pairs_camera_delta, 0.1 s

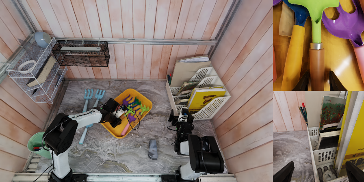R 277 133 912, 15 -68 71, 99 11 -10, 89. L -127 207 994, 30 36 88, 64 61 -47, 35. Camera 933, 0 -61 -79

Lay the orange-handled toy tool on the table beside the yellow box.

R: position x=+0 y=+0 z=+0 | L: position x=+0 y=-2 z=-3 grip=-35
